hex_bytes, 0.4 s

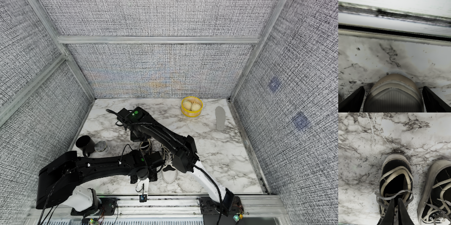R -144 667 358, -2 99 15, 99 0 12, 4. L -126 775 179, -1 100 -1, -99 -1 -11, 82. Camera 800, 0 77 64, 100 0 0

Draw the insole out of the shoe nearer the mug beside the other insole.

7FC7FE7FA8097F37FAF6980580880C8008097F8408
